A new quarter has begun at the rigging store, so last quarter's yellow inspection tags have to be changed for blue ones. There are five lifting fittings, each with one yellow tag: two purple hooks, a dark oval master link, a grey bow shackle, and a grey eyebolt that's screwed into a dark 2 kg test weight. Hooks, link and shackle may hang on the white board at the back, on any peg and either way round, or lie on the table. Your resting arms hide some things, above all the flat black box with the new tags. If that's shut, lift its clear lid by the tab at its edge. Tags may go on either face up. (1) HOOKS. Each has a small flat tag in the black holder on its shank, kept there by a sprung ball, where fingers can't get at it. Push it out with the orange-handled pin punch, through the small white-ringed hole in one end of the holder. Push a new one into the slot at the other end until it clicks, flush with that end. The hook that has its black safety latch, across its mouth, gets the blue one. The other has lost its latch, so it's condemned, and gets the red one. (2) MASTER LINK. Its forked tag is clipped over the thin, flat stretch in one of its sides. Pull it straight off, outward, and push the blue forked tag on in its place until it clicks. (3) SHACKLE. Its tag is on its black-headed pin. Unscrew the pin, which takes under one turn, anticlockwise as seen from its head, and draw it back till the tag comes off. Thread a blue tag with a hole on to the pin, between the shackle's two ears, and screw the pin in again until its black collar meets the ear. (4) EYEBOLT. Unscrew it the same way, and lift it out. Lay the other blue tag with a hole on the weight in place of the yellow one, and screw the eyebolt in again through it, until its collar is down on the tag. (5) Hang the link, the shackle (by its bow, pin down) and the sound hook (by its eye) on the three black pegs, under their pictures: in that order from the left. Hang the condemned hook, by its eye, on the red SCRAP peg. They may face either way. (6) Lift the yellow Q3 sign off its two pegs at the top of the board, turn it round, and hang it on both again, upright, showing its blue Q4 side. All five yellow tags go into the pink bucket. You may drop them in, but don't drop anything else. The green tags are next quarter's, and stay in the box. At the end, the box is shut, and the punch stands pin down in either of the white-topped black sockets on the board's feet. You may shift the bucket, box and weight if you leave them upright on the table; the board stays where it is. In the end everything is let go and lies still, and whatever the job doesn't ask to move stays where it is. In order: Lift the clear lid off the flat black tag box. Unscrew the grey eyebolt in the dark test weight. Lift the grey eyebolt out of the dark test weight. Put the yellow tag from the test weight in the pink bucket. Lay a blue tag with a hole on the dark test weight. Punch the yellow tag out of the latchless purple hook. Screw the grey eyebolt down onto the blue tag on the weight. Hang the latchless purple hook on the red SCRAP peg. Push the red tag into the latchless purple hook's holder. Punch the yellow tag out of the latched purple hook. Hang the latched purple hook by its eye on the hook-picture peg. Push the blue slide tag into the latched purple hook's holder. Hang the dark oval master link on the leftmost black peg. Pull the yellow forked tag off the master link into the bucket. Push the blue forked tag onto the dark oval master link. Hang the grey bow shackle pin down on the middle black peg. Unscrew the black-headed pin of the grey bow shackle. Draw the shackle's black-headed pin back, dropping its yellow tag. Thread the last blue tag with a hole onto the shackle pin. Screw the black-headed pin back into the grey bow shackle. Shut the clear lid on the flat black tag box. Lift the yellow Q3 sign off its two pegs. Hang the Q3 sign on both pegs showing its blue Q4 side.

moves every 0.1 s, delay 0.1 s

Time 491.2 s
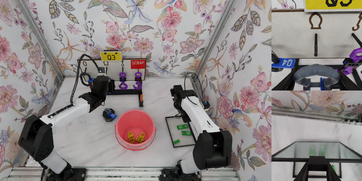C550 R579679348556583508514500401031 L457656400497533594600499503075

R456527493498505511500
R457532493498505511500
R460537494498505511500
R462542494498506511500
